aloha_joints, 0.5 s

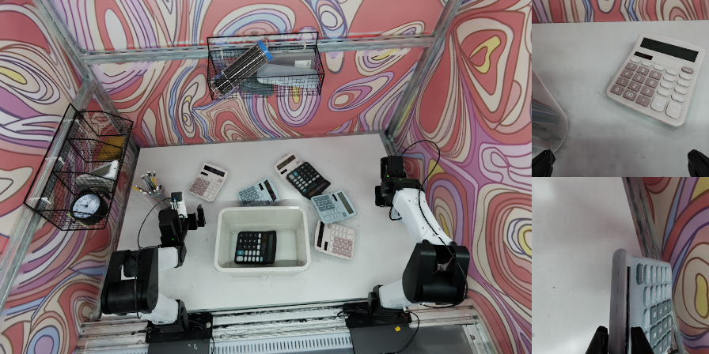R joints -8 84 64 -46 22 0, 323 -414 148, 31 -44 -84, -28 -89 36, 14. L joints 0 89 21 42 1 2, 382 304 79, 90 0 -44, -1 -100 -2, 95. Camera -128 24 997, 56 -2 -83, -6 -100 -2
[0.007, 1.551, 0.374, 0.737, 0.017, 0.039, 0.99, -0.142, 1.468, 1.109, -0.800, 0.391, -0.008, 0.14]

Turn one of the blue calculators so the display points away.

[0.007, 1.551, 0.374, 0.737, 0.017, 0.039, 0.99, -0.158, 1.742, 1.420, -1.144, 0.428, 0.504, 0.00]
